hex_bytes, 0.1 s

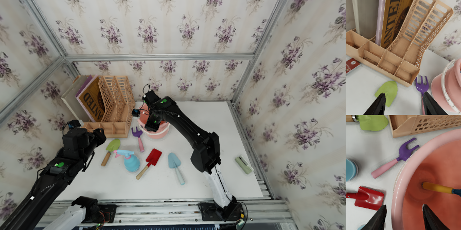R -124 615 441, -39 90 20, 22 -12 97, 49. L -369 567 360, -17 48 86, 86 -36 37, 50. Camera 795, 0 76 65, 100 0 0

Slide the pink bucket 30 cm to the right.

7FA7FD81A80080080071B80080080080080080071F
